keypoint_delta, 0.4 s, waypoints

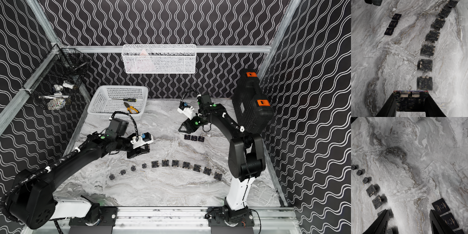R 40 721 513, -65 74 16, 54 31 78, 56. L -142 723 391, 68 70 22, 19 13 -97, 37. Camera 879, 0 78 63, 100 0 0

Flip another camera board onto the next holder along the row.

R486523526572557463564532486 L513509491434545486433555475
